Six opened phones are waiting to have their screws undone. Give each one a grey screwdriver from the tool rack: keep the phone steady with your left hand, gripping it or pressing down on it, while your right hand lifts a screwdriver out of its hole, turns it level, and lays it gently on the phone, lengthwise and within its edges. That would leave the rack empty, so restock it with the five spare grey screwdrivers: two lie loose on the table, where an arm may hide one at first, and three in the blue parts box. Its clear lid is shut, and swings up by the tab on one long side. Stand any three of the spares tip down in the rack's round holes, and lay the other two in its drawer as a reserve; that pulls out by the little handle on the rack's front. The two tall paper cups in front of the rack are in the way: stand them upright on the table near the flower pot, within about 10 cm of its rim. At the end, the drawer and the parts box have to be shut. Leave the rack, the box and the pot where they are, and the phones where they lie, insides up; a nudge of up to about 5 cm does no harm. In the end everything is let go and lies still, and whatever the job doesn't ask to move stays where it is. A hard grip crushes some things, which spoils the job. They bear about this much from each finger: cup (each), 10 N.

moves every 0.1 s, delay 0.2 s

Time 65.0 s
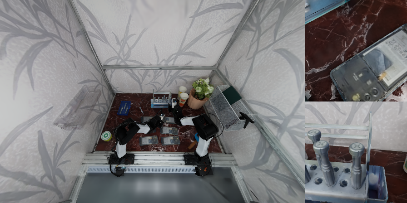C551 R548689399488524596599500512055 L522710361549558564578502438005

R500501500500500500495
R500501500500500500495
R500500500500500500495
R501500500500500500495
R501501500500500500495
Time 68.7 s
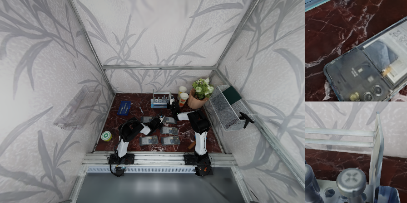C551 R546693413488525596599499513014 L523717361550556565578502438004

R498498500501500501495 L498504499
R499498500501500501495 L498504499
R499498500501500501505 L498504499
L498504499
L498504499
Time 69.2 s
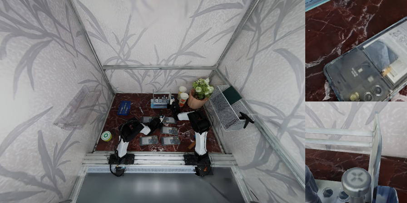C551 R546693413488525596599499513014 L523717361550556565578502438004

L498503499
L498503499
L499503499
L498503499
L499503499
L499503499
R501486500 L499503499
R501473499 L499503499
R501457499 L499503499
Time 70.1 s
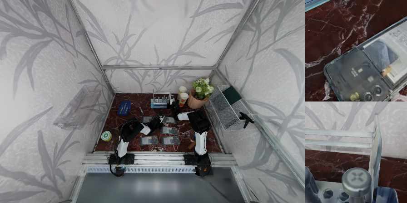C551 R546692413488524596599500513014 L523717361550557565578502438004

R501439499500500500500 L499503499
R502428495502501501500 L499503499
R504431489502501502500 L499503499
R508459475496504504500 L499503499
R511485464491507507500 L499503499
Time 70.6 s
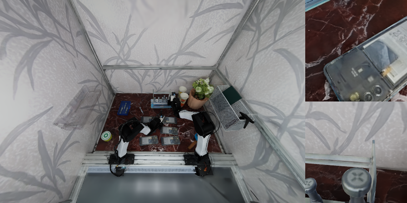C551 R546672413488521597599501512014 L523717361550557565578502438004

R511511456481516514500 L499503499
R511530451472524521500 L499503499
R509543455466530524500 L499503499
R511550457463533525500 L499503499
R512541459464535525500 L499503499
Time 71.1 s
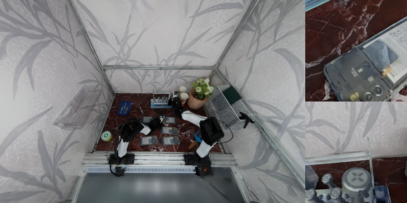C551 R545674400496538592598521496014 L523717361550557565578502438004

R512539459464535525500 L499503499
R511541456463535524500 L499503499
R509542453462534523500 L499503499
R506540451461532524500 L499503499
R503537450461531524500 L499503499
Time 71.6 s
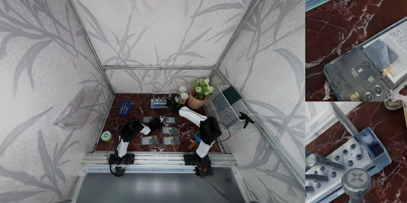C551 R544684391507571570575543449014 L523717361550557565578502438004

R503534451461531525500 L499503499
R502532451462530525500 L499503499
R504531453462530525500 L499503499
R502529454462530525500 L499503499
R500527458465527524500 L499503499
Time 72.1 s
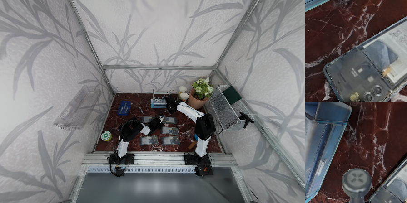C551 R541695379496593537536536414014 L523717361550557565578502438004

R500525461468524522500 L499503499
R501527466473519517500 L499503499
R504533467477514512500 L499503499
R505535471481509506500 L499503499
R506533475486505502500 L499503499
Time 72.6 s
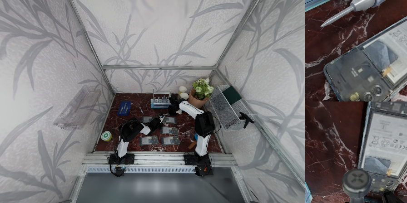C551 R541704372475596512502513401014 L523717361550557565578502438004

R506521481490502500500 L499503499
R507512484492501499500 L499503499
R507506486493501498500 L499503499
R508506485493501498500 L499503499
R508506484493501497500 L499503499
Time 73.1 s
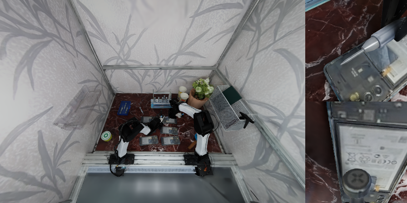C551 R541711370472596507498507400014 L523717361550557565578502438004

R508506483492501497500 L499503499
R508510485493500497500 L499503499
R506513489495500498500 L499503499
R505516492496500498500 L499503499
R503516494 L499503499
